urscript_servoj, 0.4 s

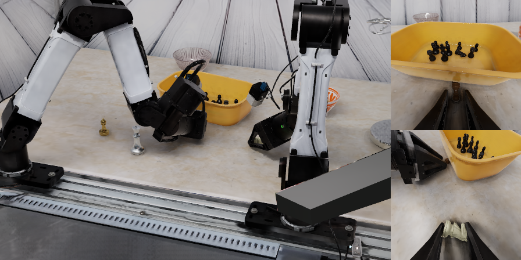R joints 8 98 28 16 -37 -39, 306 -157 19, 38 66 -65, 87 -50 1, 41. L joints -55 124 48 38 -45 -29, 354 14 14, 90 -5 -43, -5 -100 0, 28. Camera -965 -406 731, 84 27 -47, 30 -95 0
servoj([0.1408, 1.7033, 0.4895, 0.2742, -0.6389, -0.6768]) # right
rq_move(146) # right
servoj([-0.9533, 2.1620, 0.8411, 0.6622, -0.7857, -0.5074]) # left
rq_move(181) # left

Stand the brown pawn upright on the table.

servoj([0.1403, 1.7023, 0.4932, 0.2694, -0.6432, -0.6754]) # right
rq_move(96) # right
servoj([-0.9531, 2.1637, 0.8414, 0.6636, -0.7879, -0.5074]) # left
rq_move(255) # left
